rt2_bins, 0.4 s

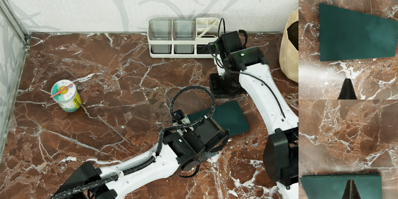R 499 -110 59, 12 19 -97, 17 -97 -16, 0. L 322 -48 61, 36 -19 -91, 36 -87 33, 0. Camera 0 -3 1043, 43 10 -90, 6 -100 -8

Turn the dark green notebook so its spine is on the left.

0 128 128 123 128 128 128 255 129 126 124 128 127 128 254
